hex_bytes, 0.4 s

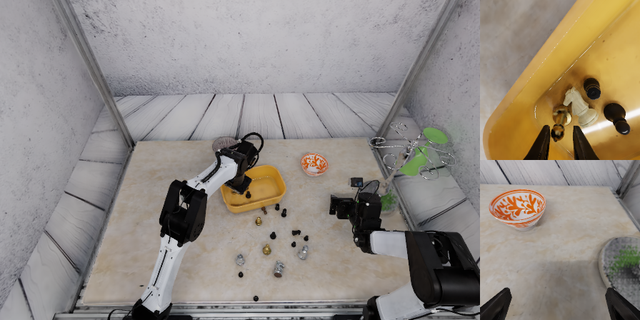R 374 806 514, 7 48 88, 100 -5 -5, 96. L -28 841 592, -6 95 30, 83 21 -51, 22. Camera 887, -1 76 66, 100 1 0

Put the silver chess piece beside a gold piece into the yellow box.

8008008008008008000006DC8B74B675684D88DC3C
